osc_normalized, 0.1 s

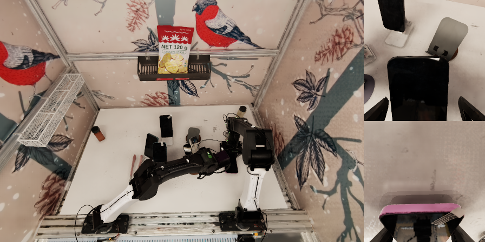R 328 -313 18, -22 -1 -98, -5 -100 2, 72. L 296 -104 107, 71 25 -66, 33 -94 0, 92. Camera -120 -48 902, 63 0 -78, -2 -100 -2

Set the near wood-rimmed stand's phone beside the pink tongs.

[0.000, 0.000, 0.000, 0.000, 0.000, 0.000, -0.19, 0.003, 0.003, 0.000, 0.000, 0.001, 0.004, -1.00]
